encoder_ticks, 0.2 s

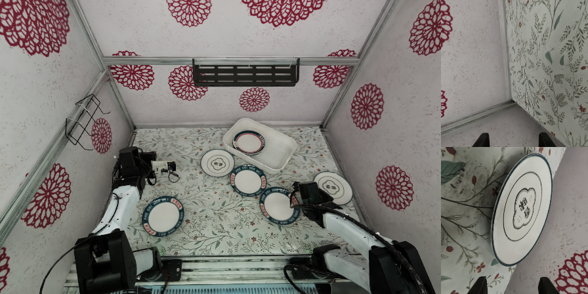R joints 11 64 22 -18 45 -43, 246 -377 79, 52 -62 -59, 40 -44 81, 37. L joints 11 73 46 -7 12 98, 383 335 193, 85 -8 -52, -52 5 -86, 37. Camera -132 63 881, 64 -1 -77, -1 -100 0
2169,2775,2298,1843,2559,1561,37,2169,2873,2571,1973,2188,3165,37

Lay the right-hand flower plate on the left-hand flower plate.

2163,2775,2291,1867,2574,1549,38,2169,2873,2571,1973,2188,3165,38
